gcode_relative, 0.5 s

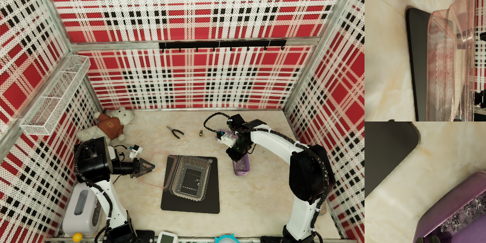R 339 -130 97, 8 9 -99, 71 -71 -1, 6. L 295 261 49, 21 -90 -39, -9 -41 91, 47. Camera -148 64 899, 66 5 -75, 5 -100 -3

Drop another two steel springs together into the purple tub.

T1 G91 G1 X12.3 Y-38.5 Z-22.9 A1.0 B-0.8 C3.2 S3.8
T2 G91 G1 X0.0 Y0.0 Z0.0 A0.0 B0.0 C0.0 S47.9
